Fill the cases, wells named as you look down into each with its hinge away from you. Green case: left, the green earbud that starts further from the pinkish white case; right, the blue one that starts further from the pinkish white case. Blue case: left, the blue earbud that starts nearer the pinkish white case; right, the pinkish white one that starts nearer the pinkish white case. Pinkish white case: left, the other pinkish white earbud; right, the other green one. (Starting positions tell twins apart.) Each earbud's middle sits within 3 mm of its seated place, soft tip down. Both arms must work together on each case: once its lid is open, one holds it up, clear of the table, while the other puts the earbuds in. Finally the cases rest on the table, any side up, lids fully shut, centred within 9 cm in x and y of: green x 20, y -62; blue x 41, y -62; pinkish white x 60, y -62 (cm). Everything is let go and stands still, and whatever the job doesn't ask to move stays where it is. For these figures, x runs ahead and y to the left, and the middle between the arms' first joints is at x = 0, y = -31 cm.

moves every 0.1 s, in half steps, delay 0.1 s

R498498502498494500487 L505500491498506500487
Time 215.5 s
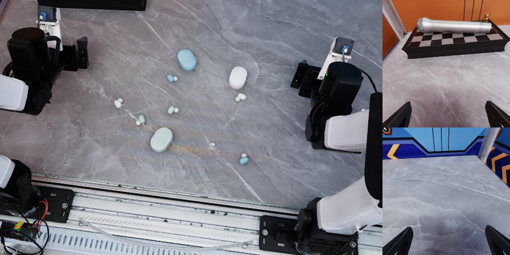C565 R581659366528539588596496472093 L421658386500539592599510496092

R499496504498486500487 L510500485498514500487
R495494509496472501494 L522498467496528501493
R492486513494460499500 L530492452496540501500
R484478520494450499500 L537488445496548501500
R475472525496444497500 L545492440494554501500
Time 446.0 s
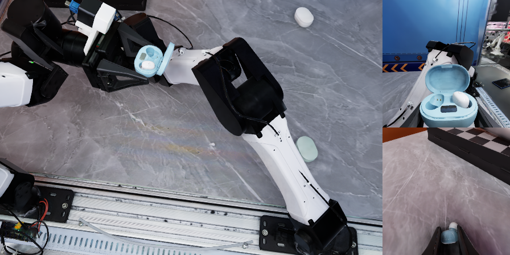C565 R449673392438551560569499572019 L484610330596497473473496404058

R500498500500500500495
R502484498500500502505
R503472496
R522442481500498498500
R540412467501494494500
R571384443504488483500
R590358430510482481500
R602360416513476472500
R605376408512472466500
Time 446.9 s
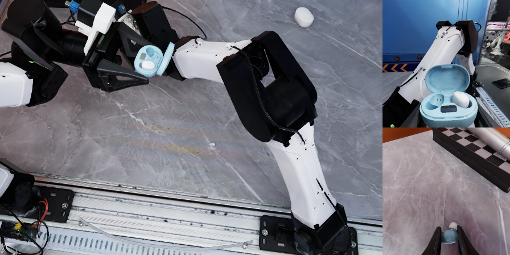C565 R462655382440557556564492577019 L484610330596497473473496404058

R606402398509466457500 L491516495504504501490
R611422389506464451500 L483532492506506501490
R614434383505460445500 L492572483512512500490
R619440376503460441500 L504608469516518500490
R619446372504456435500 L542622462520522497490
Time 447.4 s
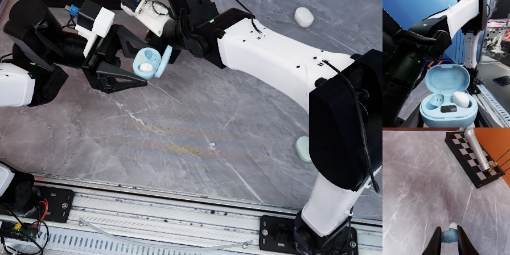C565 R481632366445566551543470585019 L483619332596498472472496404058

R619450370503454431500 L574610460525522493490
R615452374505452427500 L604584463531522490490
R612450381507450425500 L618562477532514486490
R604462386506450423500 L604530495530506484490
R597476389506450421500 L584520497525502487490
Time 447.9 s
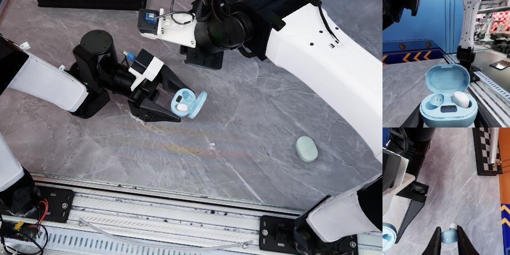C565 R500618347461582542502455589019 L503640326590501457457503410058

R583492393506450421500 L544508498517498490490
R576500402508450420500 L522500497513498492490
R564508417510452422500 L507500493507500495490
R554512431512452422500 L505500491505502495490
R534526451513458428500 L503500490506502497490
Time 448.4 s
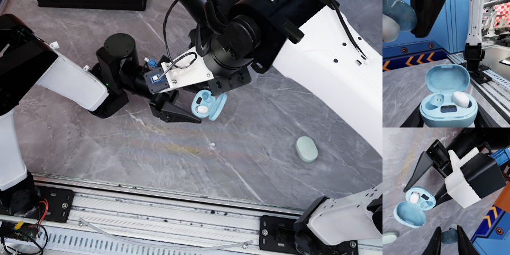C565 R507618330486591538454460579019 L508641327591501459459509409058

R520538469512462434500 L503500490506502497490
R515540488508474451500 L503500490
R516538498505484463500 L501500492
R525538503503494475500 L499500496
R523542505504496483500
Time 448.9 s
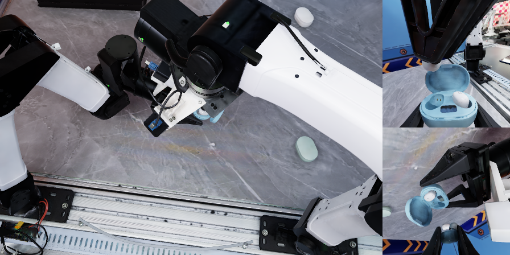C565 R507623327502591542432471567019 L508641326591501458458512410058

R523546505502498488500
R521544505501500492500
R517524504
R516510502
R516502498
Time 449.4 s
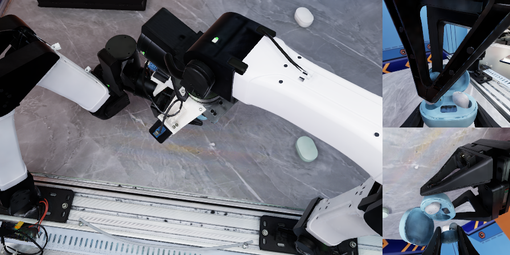C565 R507630329504590543430472566019 L508641326591501458458512410058

R517502494
R519504494
R519502494
R513498494
R510496497
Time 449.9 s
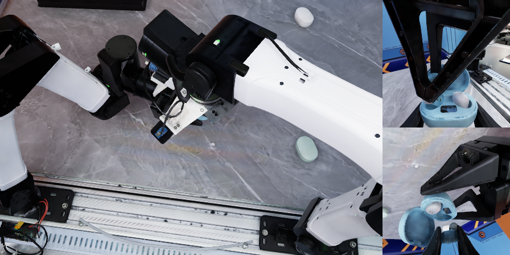C565 R508631328505590543430473566019 L508641326591501458458511410058

R506500497
R504502498
R502502498
hold
hold
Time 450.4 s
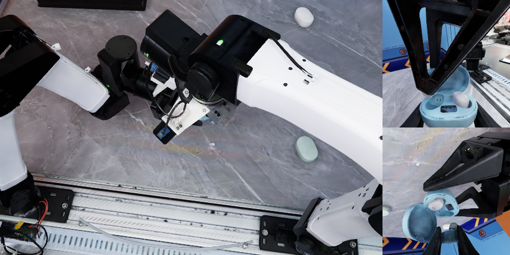C565 R509630328506590543430473566019 L508641326591501458458511410058

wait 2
R502504498
R502506498
R501506496
R500502498
R498500500
R496500502
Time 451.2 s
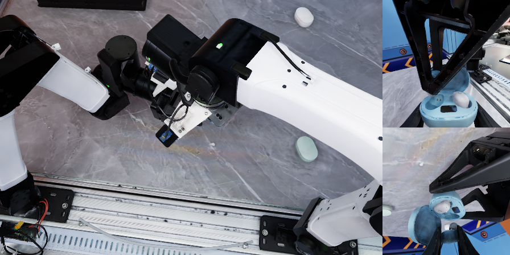C565 R511632327508591542429475566019 L508641326591501458458511410058

R493504505
R491508505
R491512507
R489514507
R489508507503502506500
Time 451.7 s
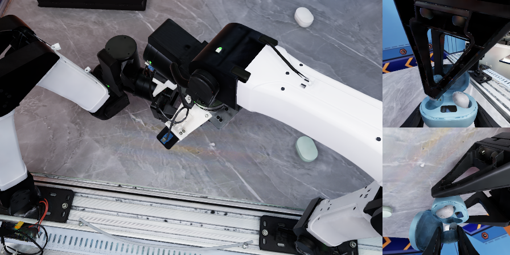C565 R510634327508591542429475566019 L508641326591501458458511410058

R491506507
R491506505
R491506505
R493504505
R494502503
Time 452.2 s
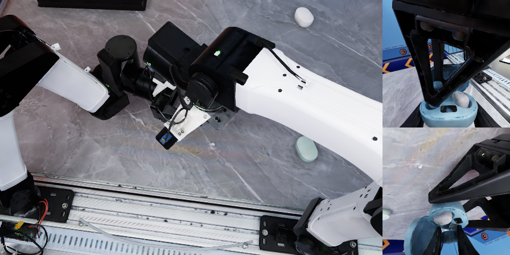C565 R510635328507590542429474566019 L508641326591501458458512410058

R494502503
R494502503
R494500503
R494500503
R494500503
R496500502
hold
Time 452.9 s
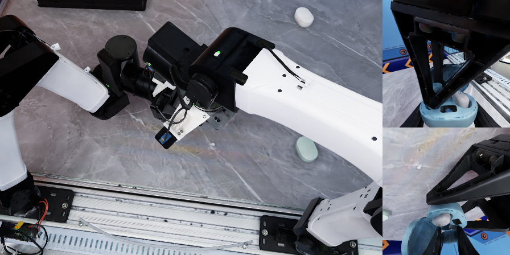C565 R509635328506590543430473566019 L508641326591501458458512410058

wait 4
R496500501
hold
R496500501
R496500501
R496498501
R496498501
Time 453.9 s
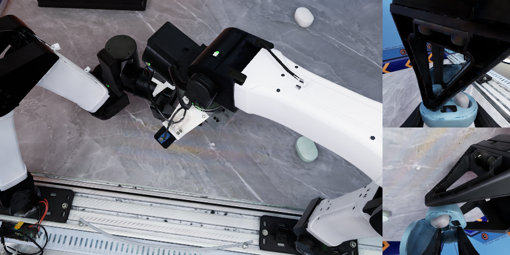C565 R509636328506590543430474567019 L508641326591501458458512410058

R496496501
R498496500502498500514
R500498500502498500506
hold
hold
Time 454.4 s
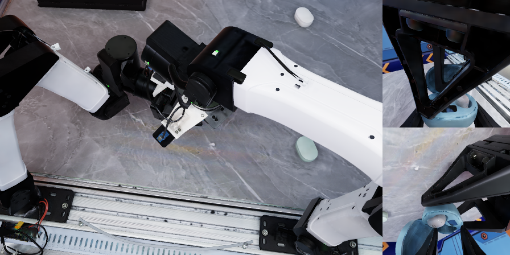C565 R509635328506590543430473566026 L508641326591501458458512410058

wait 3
R502494500
R502486498
R503462492
R504440487
R516436480505490495475
R532450470507482489475
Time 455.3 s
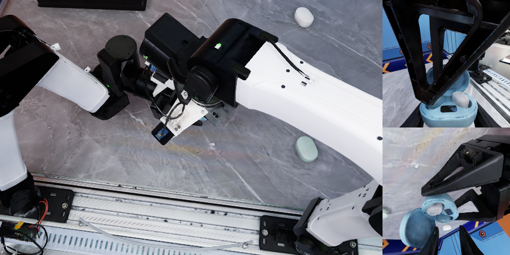C565 R508629328504589545430471565009 L508641326591501458458512410058

R554472463512474480492
R564484464515466478500
R565500470517464474500
R556504479517464476500
R533502490514472482500
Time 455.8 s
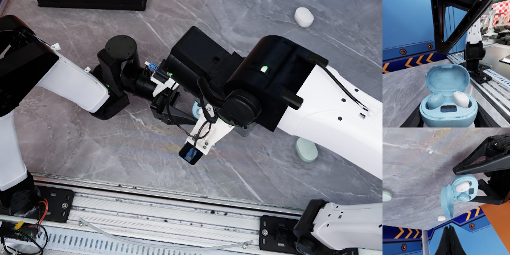C565 R519626321505585552417474549000 L508641326591501458458512410058

R514512500511480489500
R503520506507486491500
R499528504505490493500
R499522504505492495500
R499512504506494499500
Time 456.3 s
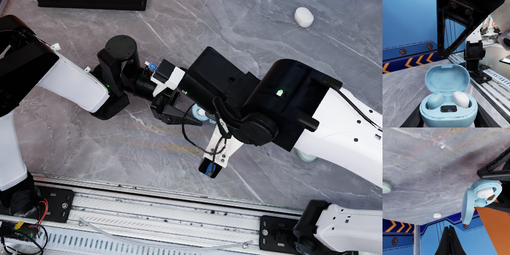C565 R522630320505584555412478541000 L508641326591501458458512410058

R499508504506496499500
R497510504
R497516504
R497516504
R498512502
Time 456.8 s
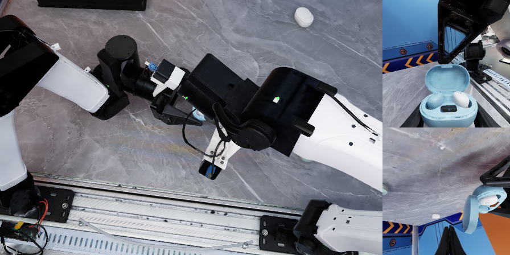C565 R521632321504583556411477540000 L508641326591501458458512410058

R498504502
hold
hold
hold
R496504502
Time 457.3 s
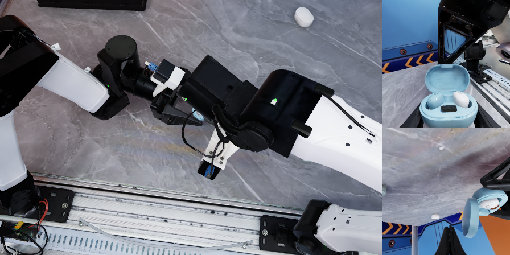C565 R521633321504582557411477540000 L508641326591501458458512410058

R491502505499498496500
R475500511
R464496517499500494500
R452486522
R449478525
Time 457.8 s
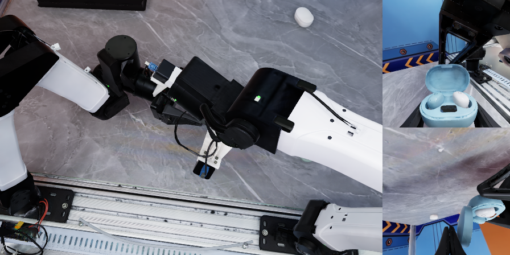C565 R516634323506583556409481538000 L508641326591501458458512410058

R452480522
R454482520501504506500
R466488514501504506500
R472490514501504506500
R475492511501504504500
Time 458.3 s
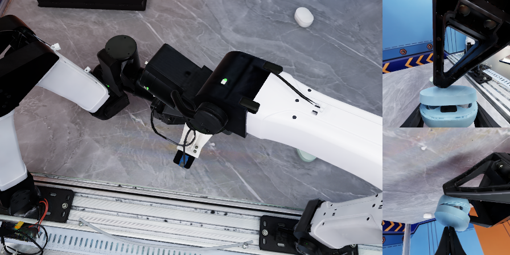C565 R509632326506582557409481538000 L508641326591501458458512410058

R479496509
R483502508
R489508505
R491512507501504504500
R491518505
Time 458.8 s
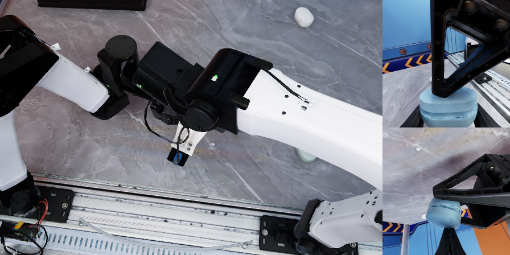C565 R507632327506582557409480537000 L508641326591501458458512410058

R495522505
R494524503
R494518503
R496516501
R498516498494504501500
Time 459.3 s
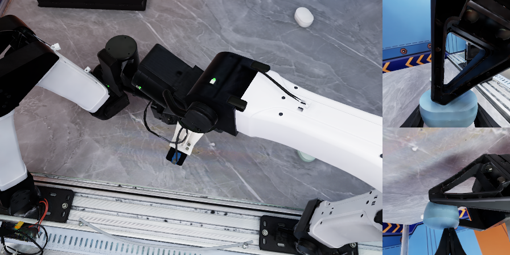C565 R507633328505581558410479537000 L508641326591501459459511410058

R498516498494504501500
R498516498494504501500
R498516498
R498514498
R498512498 L500494500
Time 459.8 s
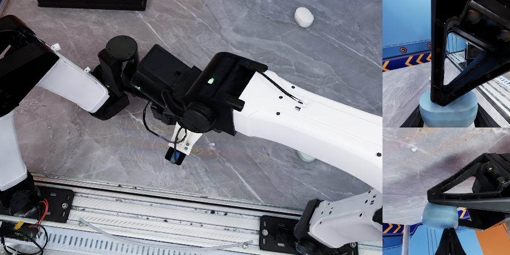C565 R506634328506581558410479539000 L508642326591502459459509409058

R498508496 L500492500
R498508496 L500492500
R498508496 L500492500503502496490
R500506498 L500492500503502496490
R499506496 L502492498503502496490
R498506496 L502490498503502496490
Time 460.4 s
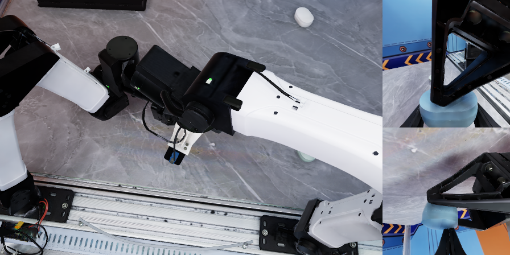C565 R506634328506581558410479539000 L508642326591502459459509409058

R498506496 L500490500503502496490
R498506496 L500492500503500496490
R498506496 L500492500503502496490
R499506496 L502492500503500496490
R499506496 L502492500
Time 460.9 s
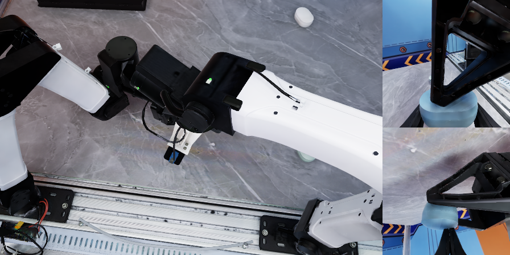C565 R506634328506581558411479539000 L508642326591501459459509409058

R499506496 L502492500
R499506496 L502492500
R501494494 L502492500
R503482492 L502492500
R504454483 L502494500
R507430475
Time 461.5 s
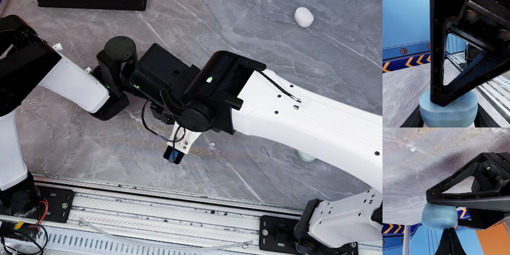C565 R506632328506582558411478539000 L508640326591500459459513410058

R509438479 L502506500
R512422480 L512518513488496514490
R516406486 L521528524482492518490
R515396488508500497500 L528534527480490521490
R519406490508500499500 L544538541477484523490
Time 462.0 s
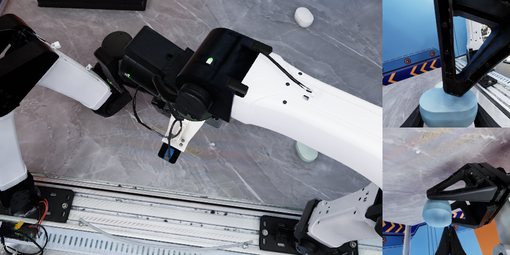C565 R504621325504584554411478539000 L511634327591496458460522411058

R525426491507502495500 L557546555471478528490
R526436495507502493500 L571550570470474532490
R522448497507502495500 L554566558468478532490
R520458499510500497500 L554580558464474537490
R520464499510500499500 L558586559463472539490
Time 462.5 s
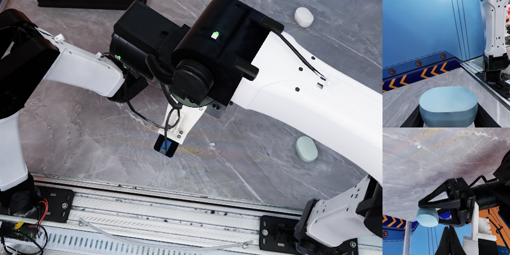C565 R505614324505585553410481540000 L521629335594496466468520408058

R518466502510500501500 L571578570465470539490
R516466502510500501500 L556578559466474537490
R514464502512500500500 L554584562467472539490
R515466504512500500500 L556592563465470543490
R512470502510500503500 L571592570465466545490
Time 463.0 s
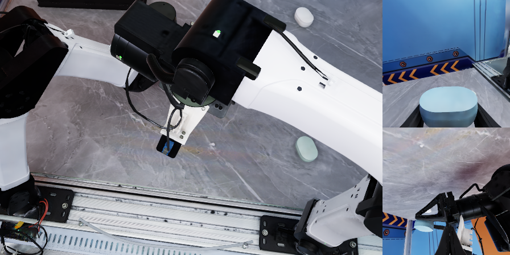C565 R506613324506584554410481540000 L533627345598499478479513403058

R510480503506500501500 L551594554467472541490
R504488501 L551602554467468542490
L554610560468466546490
L565608564468464546490
R498504500 L567614564470460548490
